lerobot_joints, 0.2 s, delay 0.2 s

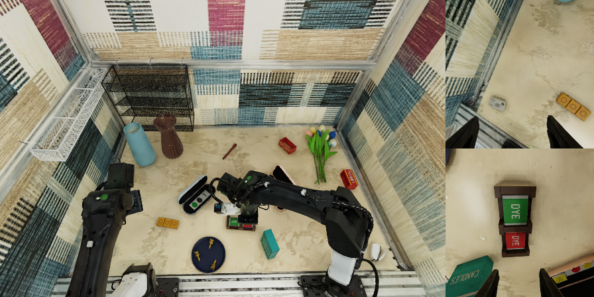R joints 55 107 83 -67 7 -30, 216 -36 85, 8 -8 -99, 99 -9 9, 44. L joints 4 56 60 -69 -23 -12, 206 383 207, 35 42 -84, 40 -87 -28, 71. Camera -108 54 875, 63 0 -77, -1 -100 -1
{"right_j1.pos": 55.1, "right_j2.pos": 106.6, "right_j3.pos": 83.4, "right_j4.pos": -67.1, "right_j5.pos": 7.3, "right_j6.pos": -30.1, "right_grip.pos": 47, "left_j1.pos": 3.5, "left_j2.pos": 55.8, "left_j3.pos": 60.1, "left_j4.pos": -69.4, "left_j5.pos": -23.5, "left_j6.pos": -11.7, "left_grip.pos": 77}

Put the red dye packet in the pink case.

{"right_j1.pos": 55.2, "right_j2.pos": 108.2, "right_j3.pos": 83.7, "right_j4.pos": -67.2, "right_j5.pos": 7.2, "right_j6.pos": -29.8, "right_grip.pos": 48, "left_j1.pos": 3.5, "left_j2.pos": 55.8, "left_j3.pos": 60.1, "left_j4.pos": -69.4, "left_j5.pos": -23.5, "left_j6.pos": -11.7, "left_grip.pos": 78}
